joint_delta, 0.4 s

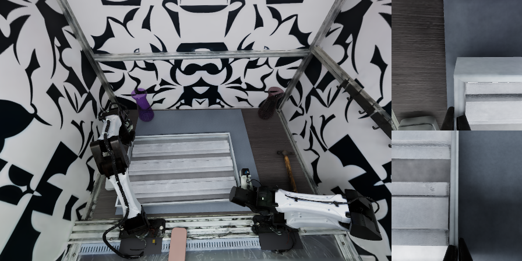R joints 70 61 31 -47 31 66, 144 -160 61, 55 1 -83, 2 -100 0, 2. L joints 18 128 111 -72 -1 17, 417 434 65, -1 0 -100, 1 -100 0, 2. Camera -101 72 880, 60 -2 -80, -3 -100 0

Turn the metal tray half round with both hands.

R379438466549459346498 L484506507498501467498
